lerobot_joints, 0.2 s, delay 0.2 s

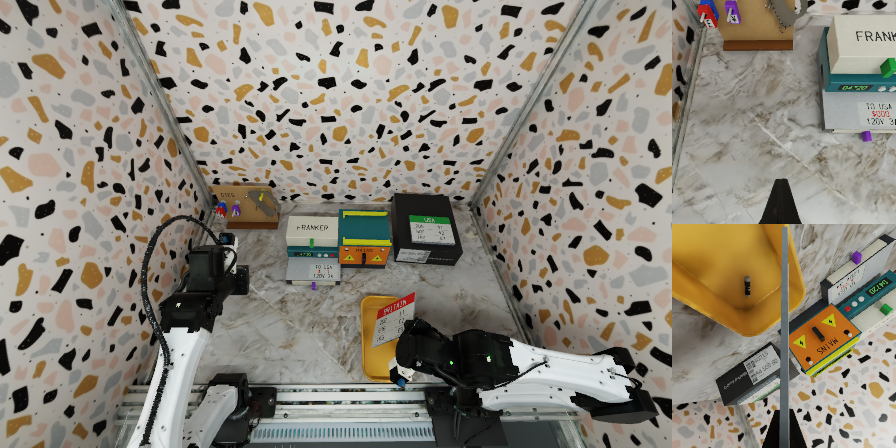R joints 80 56 57 -70 40 -74, 137 -136 218, 68 17 -72, 34 79 51, 4. L joints 0 53 59 -51 0 0, 268 305 248, 71 0 -71, 0 -100 0, 0. Camera -100 59 905, 63 -2 -78, -1 -100 2
{"right_j1.pos": 80.2, "right_j2.pos": 55.7, "right_j3.pos": 57.4, "right_j4.pos": -70.5, "right_j5.pos": 39.9, "right_j6.pos": -74.2, "right_grip.pos": 4, "left_j1.pos": -0.4, "left_j2.pos": 52.7, "left_j3.pos": 58.7, "left_j4.pos": -51.1, "left_j5.pos": -0.1, "left_j6.pos": 0.0, "left_grip.pos": 0}

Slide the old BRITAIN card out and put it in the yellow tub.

{"right_j1.pos": 82.1, "right_j2.pos": 58.0, "right_j3.pos": 53.0, "right_j4.pos": -65.9, "right_j5.pos": 48.6, "right_j6.pos": -81.3, "right_grip.pos": 0, "left_j1.pos": -0.4, "left_j2.pos": 52.7, "left_j3.pos": 58.7, "left_j4.pos": -51.1, "left_j5.pos": -0.1, "left_j6.pos": 0.0, "left_grip.pos": 0}
